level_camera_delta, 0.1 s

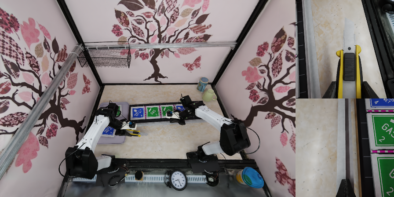R 151 792 395, -63 77 -3, -5 -1 100, 2. L -130 742 299, 63 77 -11, -17 1 -98, 40. Camera 902, -2 79 61, 100 3 0

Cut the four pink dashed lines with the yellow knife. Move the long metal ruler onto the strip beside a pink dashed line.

R486475509500515501498 L500500500500500500460
